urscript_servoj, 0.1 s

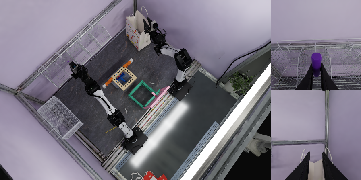R joints -10 100 61 66 3 -2, 501 -407 381, 86 -22 45, -25 -97 0, 30. L joints -10 122 123 -4 -9 1, 638 220 394, 100 -1 -6, -1 -100 -2, 16. Camera -11 290 1498, 18 -20 -96, -74 -67 0
servoj([-0.1758, 1.7493, 1.0721, 1.1512, 0.0579, -0.0325]) # right
rq_move(171) # right
servoj([-0.1722, 2.1217, 2.1386, -0.0646, -0.1636, 0.0098]) # left
rq_move(209) # left

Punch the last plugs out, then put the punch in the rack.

rq_move(170) # right
servoj([-0.1591, 2.2276, 2.2750, -0.0901, -0.1725, -0.0094]) # left
rq_move(255) # left
